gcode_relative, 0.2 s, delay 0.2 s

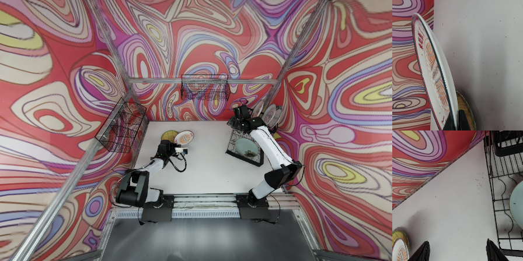R 412 -194 313, 68 -1 -73, -44 -81 -39, 60. L 362 189 124, 75 -43 -51, -58 -4 -81, 5. Camera -120 63 892, 64 -1 -77, 0 -100 0

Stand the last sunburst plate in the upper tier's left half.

T1 G91 G1 X-6.1 Y24.0 Z-1.4 A6.2 B2.4 C4.2 S59.5
T2 G91 G1 X0.7 Y-20.9 Z8.0 A-1.5 B-0.9 C-6.5 S0.0
